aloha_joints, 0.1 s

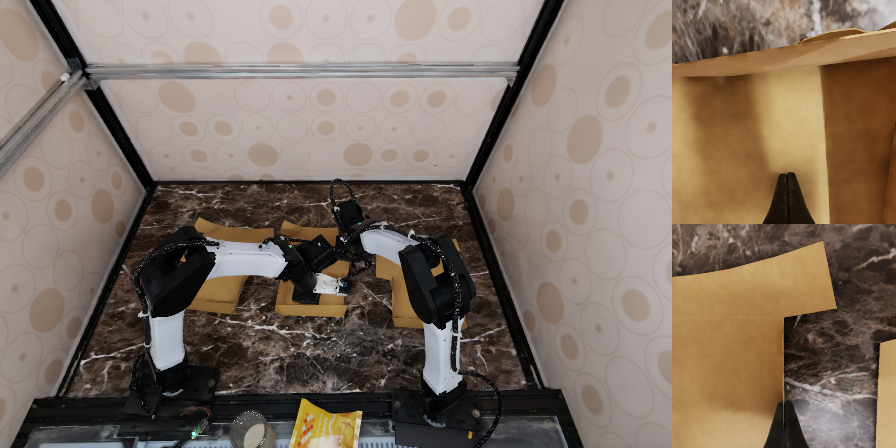R joints 34 113 75 -30 8 30, 386 -80 45, 39 9 -91, 4 -100 -8, 1. L joints -49 110 67 -31 0 45, 261 7 20, 18 -21 -96, -98 5 -19, 0. Camera -177 -82 887, 62 5 -78, 10 -100 1
[-0.853, 1.916, 1.165, -0.541, -0.001, 0.786, 0.00, 0.585, 1.972, 1.312, -0.517, 0.148, 0.532, 0.01]

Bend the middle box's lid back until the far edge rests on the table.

[-0.852, 1.948, 1.128, -0.488, -0.001, 0.788, 0.00, 0.558, 2.018, 1.404, -0.627, 0.135, 0.546, 0.00]
